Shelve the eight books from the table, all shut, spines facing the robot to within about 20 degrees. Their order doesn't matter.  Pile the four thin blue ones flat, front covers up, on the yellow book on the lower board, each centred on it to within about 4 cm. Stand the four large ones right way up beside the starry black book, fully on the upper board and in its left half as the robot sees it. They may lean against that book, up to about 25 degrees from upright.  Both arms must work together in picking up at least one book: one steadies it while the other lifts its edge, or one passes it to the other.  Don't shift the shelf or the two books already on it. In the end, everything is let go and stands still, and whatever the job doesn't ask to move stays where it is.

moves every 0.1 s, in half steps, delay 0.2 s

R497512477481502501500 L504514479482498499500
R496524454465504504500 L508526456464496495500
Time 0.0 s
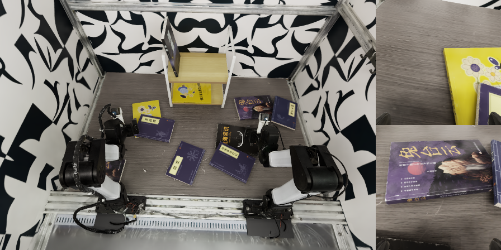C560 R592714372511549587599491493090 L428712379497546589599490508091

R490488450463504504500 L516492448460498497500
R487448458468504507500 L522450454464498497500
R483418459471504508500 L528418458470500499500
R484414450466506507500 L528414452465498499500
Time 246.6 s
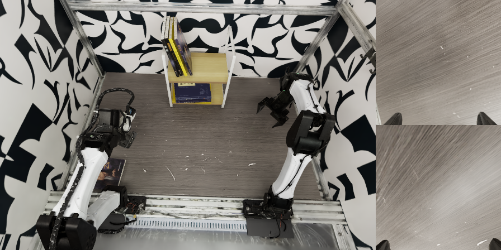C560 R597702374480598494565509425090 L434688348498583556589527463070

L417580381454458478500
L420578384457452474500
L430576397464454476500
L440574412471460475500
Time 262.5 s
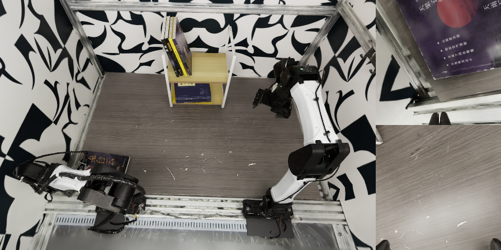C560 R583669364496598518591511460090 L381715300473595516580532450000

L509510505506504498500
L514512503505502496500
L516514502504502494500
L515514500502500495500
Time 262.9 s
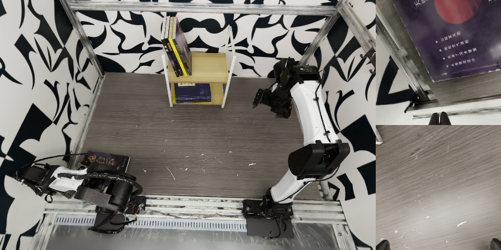C560 R583669364496598518591511460090 L380717300471594517579533449000

L512508502
L506504500
hold
hold
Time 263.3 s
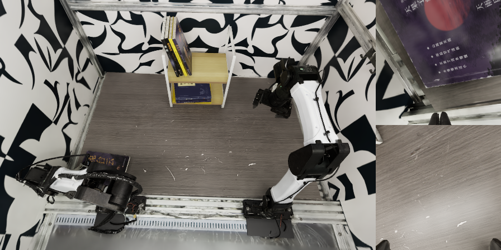C560 R583669364496598518591511460090 L382718300474595518579532449000

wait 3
L494514500
L487530501501500502500
L487534501
L488528503
L493520503501498502500
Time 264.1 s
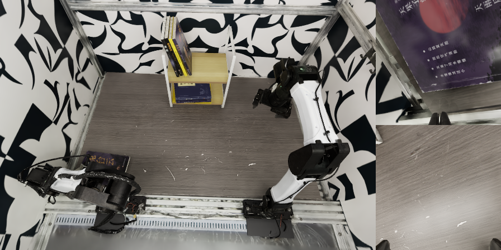C560 R583669364496598518591511460090 L382722300475595518580531449000

L498520501502496499500
L516522507500494494500
L529522514500492489500
L538518530498492490500
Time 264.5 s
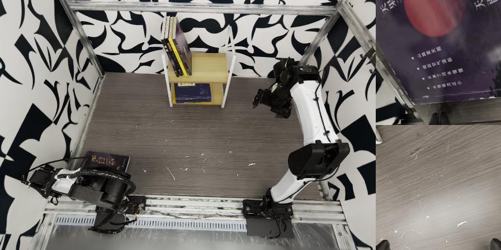C560 R583669364496598518591511460090 L382724300474595518580532449000

L548516539498494490500
L552516542496492491500
L551516540496490491500
L550516538494490491500
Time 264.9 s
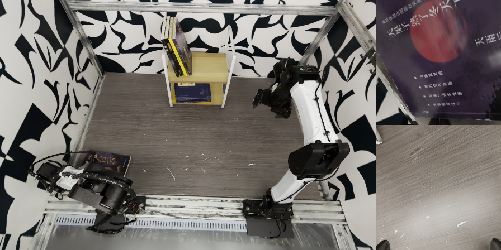C560 R583669364496598518591511460090 L385725307473594520580534450000

L547514537494490491500
L547514537494490491500
L545514536494490491500
L546512539493494492500
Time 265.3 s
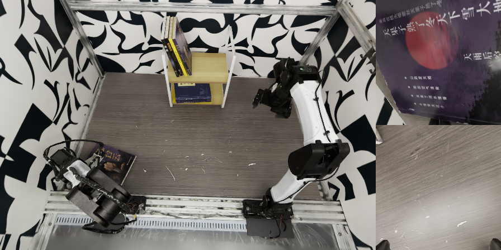C560 R583669364496598518591511460090 L390725315473594521579534449000

L547512541493500492500
L537512526493500492500
L523512508494496491500
L515514490490494491500
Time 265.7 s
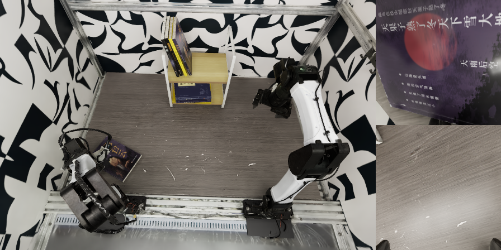C560 R583669364496598517591511460090 L396725323473594520578534447000

L519516484487498490500
L514500477486502493500
L511484469486502493500
L494452470492500497500
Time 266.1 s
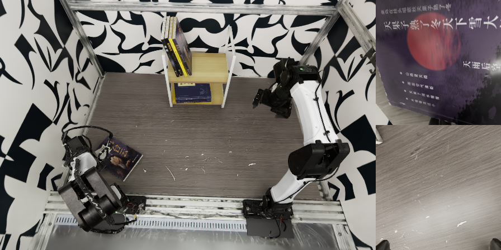C560 R583669364496598517591511460090 L396725324473594520579533448000

L473420481500496504500
L468428496503498507500
L481454501
L498488496
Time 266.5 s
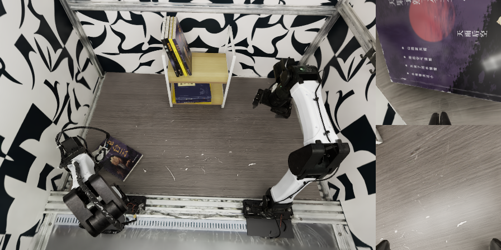C560 R583669364496598517591511460090 L395718321474595518580532450000

L500494496
L496492500
L494490502
L493490503
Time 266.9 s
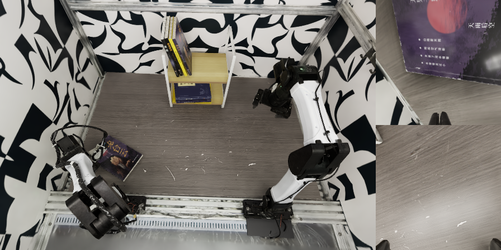C560 R583669364496598517591511460090 L395716320474595518580532449000

L491492504
L494496502
hold
hold
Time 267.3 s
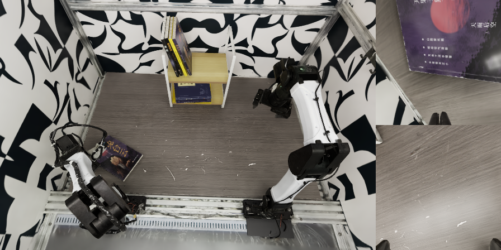C560 R583669364496598517591511460090 L394715321474595518579532448000

hold
L514484475481490490540
L532468450461480479540
L527470470446478472540
L525488492435480468540
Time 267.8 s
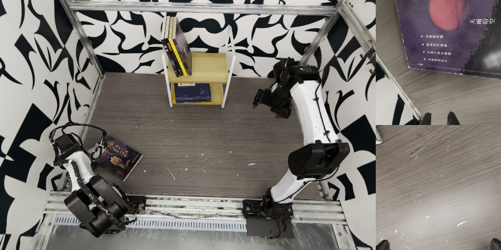C560 R583669364496598517591511460090 L394712319476596512582527449039

L525520492451486475540
L526534479471488486525
L531540459482492492508
L530552457484494492500
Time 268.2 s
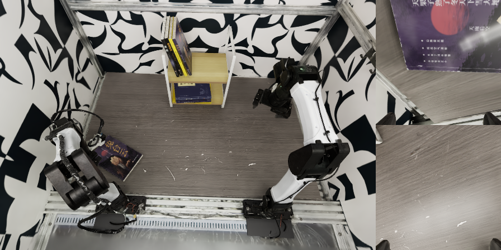C560 R583669364496598517591511460090 L395711323488599490586506449088

L524544464486496493500
L516530476490496496500
L511518485493498499500
L511514485493498499500
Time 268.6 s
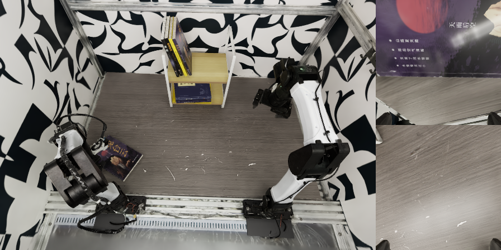C560 R583669364496598517591511460090 L397716319491598485587501451090

L512514482493498499500
L514514481492498497500
L513512484494498496500
L509508490
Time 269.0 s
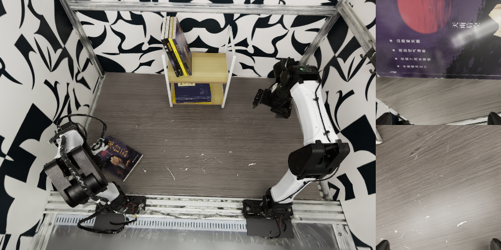C560 R583669364496598517591511460090 L397717319490598484587501451090

L507504495
L506502498
hold
hold
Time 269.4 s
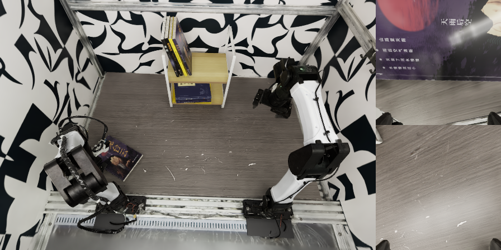C560 R583669364496598517591511460090 L399718317491598483588499452090

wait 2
L502516499
L500532500501498502500
L499536503
L496528510506500504500
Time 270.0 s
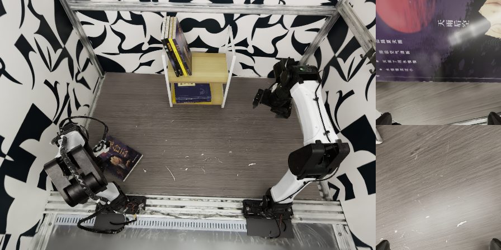C560 R583669364496598517591511460090 L399719317492598481588498452090

L492518516508498503500
L496516517508496503500
L504514526506498500500
L512512536508502499500
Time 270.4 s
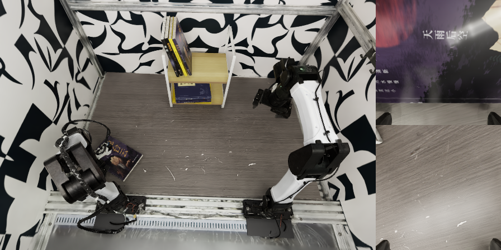C560 R583669364496598517591511460090 L400724316492598481588498453090

L516506550508510499500
L520506565509518496500
L527504582510526494500
L533506592510530494500
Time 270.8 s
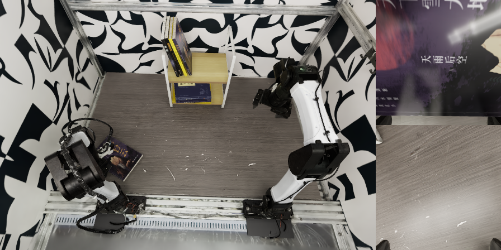C560 R583669364496598517591511460090 L401724319489597479586499449090

L542506597511536491500
L546506598511538491500
L553506593511538489500
L557506593510540487500
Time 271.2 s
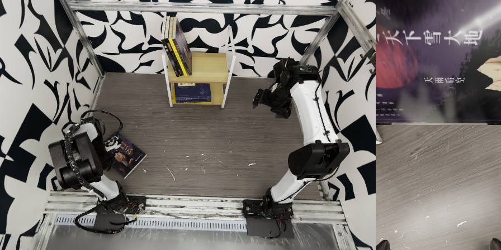C560 R583669364496598517591511460090 L405724328485597480578499437090

L562506589510540487500
L566506588509540485500
L573508583509540485500
L576508579507542486500
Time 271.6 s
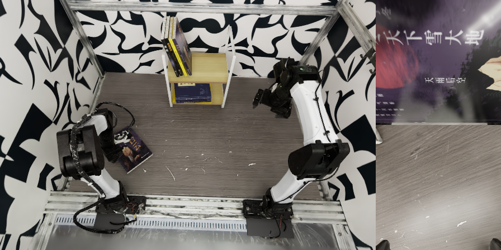C560 R583669364496598517591511460090 L412724339481597483564499423090

L580508573507542484500
L583508572507540484500
L577510562505534485500
L571510553505530485500
